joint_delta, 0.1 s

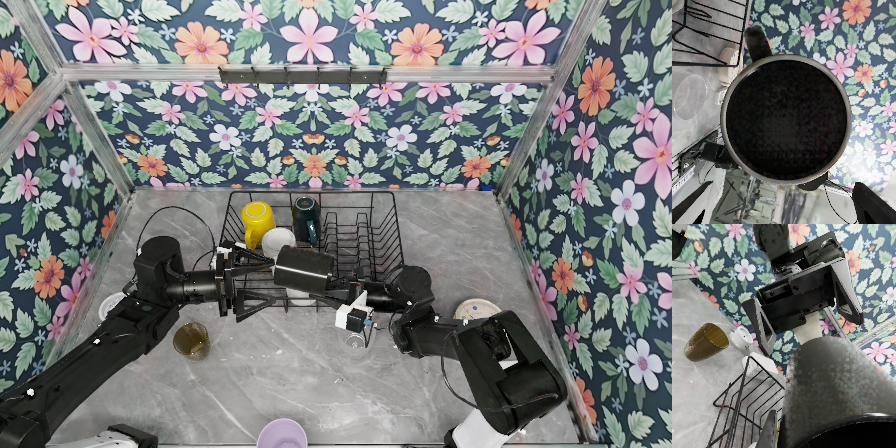R joints 24 93 33 71 -63 -44, 267 -25 222, 6 100 8, 58 -9 81, 8. L joints -18 70 42 15 62 -93, 264 62 265, 15 -98 -12, 26 -8 96, 93. Camera -115 -57 900, 63 -1 -78, -1 -100 1

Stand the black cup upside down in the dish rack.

R500500500500500501492 L470531512552457480500
